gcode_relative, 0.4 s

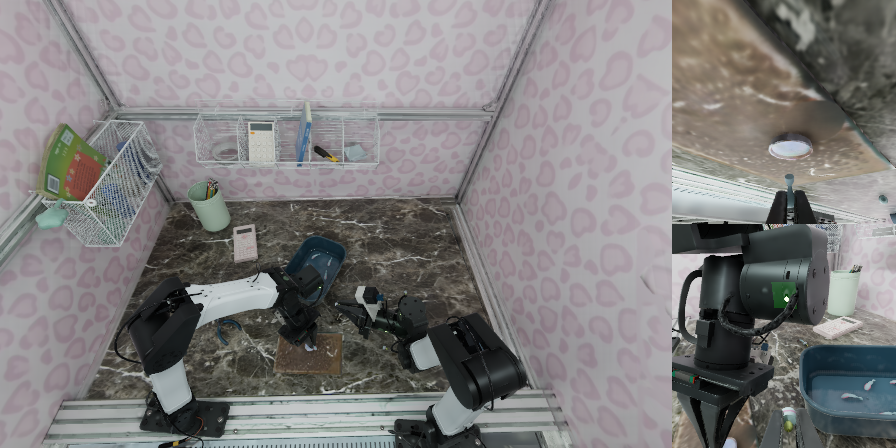R 253 -58 139, 26 96 -3, 96 -26 -5, 10. L 185 18 44, -27 -34 -90, 81 -59 -2, 7. Camera -91 -70 877, 64 5 -76, 7 -100 0

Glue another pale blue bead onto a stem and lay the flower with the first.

T1 G91 G1 X-0.1 Y0.0 Z0.3 A0.2 B0.3 C0.1 S0.0
T2 G91 G1 X0.5 Y0.0 Z0.6 A-0.1 B-0.1 C0.0 S0.0
